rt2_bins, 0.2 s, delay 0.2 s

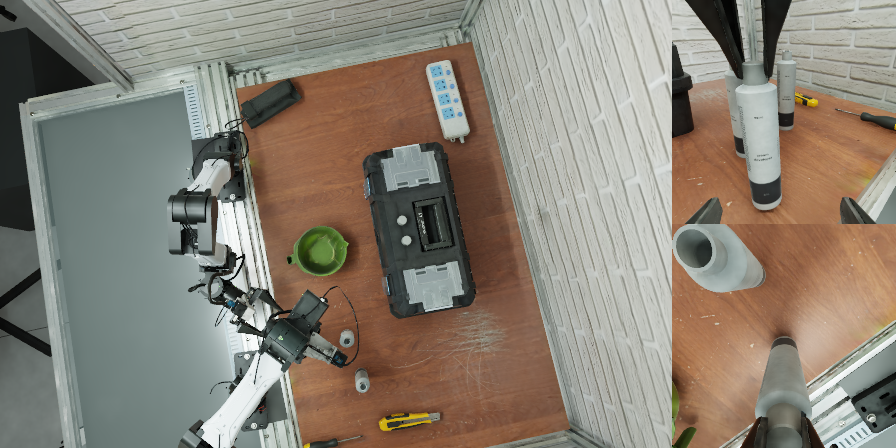R 169 -169 167, 12 -12 -99, -58 -82 3, 20. L 81 -130 97, 79 -62 0, -62 -79 0, 70. Camera 260 -65 1332, 1 13 -99, 99 -12 -1

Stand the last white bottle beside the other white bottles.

0 128 128 127 127 128 128 255 128 128 128 128 128 128 66
